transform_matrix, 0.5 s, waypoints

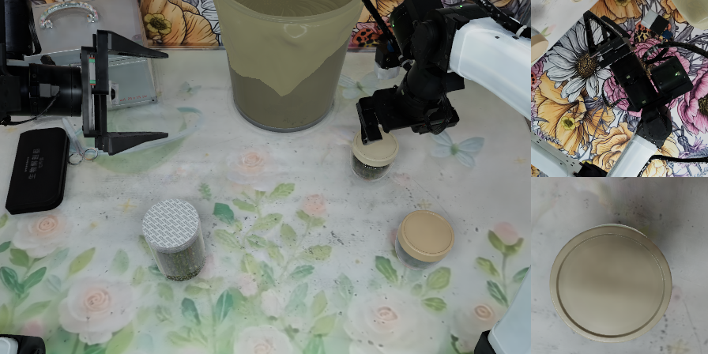R 378 -215 137, 22 5 -97, 24 -97 0, 93. L 302 130 291, 25 -93 -28, 71 -3 71, 94. Camera -120 -3 704, 58 -1 -81, 0 -100 1
right matrix: 0.946 0.238 0.221 0.378 0.233 -0.971 0.051 -0.215 0.227 0.003 -0.974 0.137; gripper: 0.093
left matrix: 0.663 0.707 0.247 0.302 0.373 -0.026 -0.927 0.130 -0.649 0.707 -0.281 0.291; gripper: 0.094

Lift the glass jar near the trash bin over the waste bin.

right matrix: 0.946 0.243 0.215 0.378 0.237 -0.970 0.051 -0.211 0.221 0.002 -0.975 0.127; gripper: 0.094
left matrix: 0.661 0.708 0.246 0.302 0.373 -0.026 -0.927 0.130 -0.650 0.705 -0.282 0.291
